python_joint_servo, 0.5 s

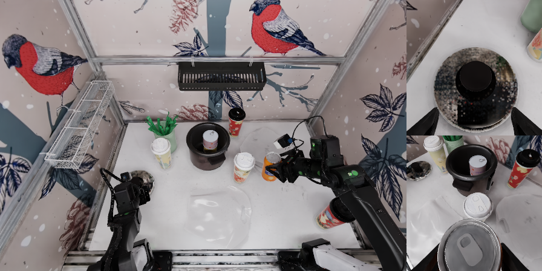R joints 12 62 68 -51 -26 -20, 270 -171 292, 53 57 -63, 70 -71 -5, 63. L joints 19 57 13 3 1 0, 263 389 72, 72 24 -65, 31 -95 0, 81. Camera -105 87 908, 63 0 -77, 0 -100 0
right.servo_j([0.202, 1.077, 1.185, -0.897, -0.454, -0.355])
right.gripper.move(0.063)
left.servo_j([0.334, 0.987, 0.221, 0.058, 0.013, -0.006])
left.gripper.move(0.081)

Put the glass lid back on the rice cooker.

right.servo_j([0.598, 1.331, 1.324, -0.749, -0.632, -0.511])
right.gripper.move(0.022)
left.servo_j([0.341, 0.971, 0.218, 0.082, 0.029, 0.008])
left.gripper.move(0.080)
